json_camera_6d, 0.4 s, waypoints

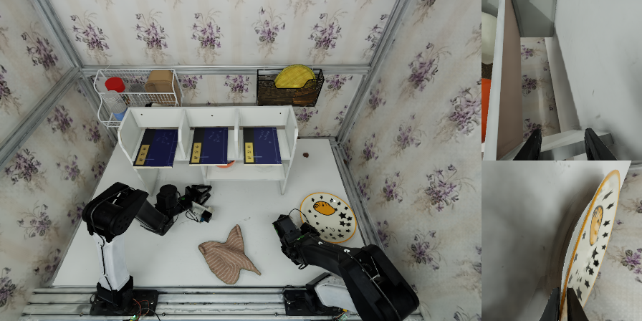R 268 268 869, 59 -4 81, 41 -84 -34, 6. L -133 128 954, 74 -31 59, -18 76 62, 40. Camera 864, 0 -65 -76
{"right": {"position": [0.268, 0.268, 0.869], "rotation": [-0.697, -0.534, 0.479, 0.411, -0.844, -0.344], "gripper": 0.006}, "left": {"position": [-0.133, 0.128, 0.954], "rotation": [0.643, 0.573, -0.509, -0.185, 0.761, 0.622], "gripper": 0.040}}

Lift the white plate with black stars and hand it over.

{"right": {"position": [0.266, 0.270, 0.870], "rotation": [-0.698, -0.534, 0.477, 0.418, -0.845, -0.333], "gripper": 0.000}, "left": {"position": [-0.132, 0.128, 0.951], "rotation": [0.643, 0.574, -0.508, -0.177, 0.756, 0.630], "gripper": 0.042}}
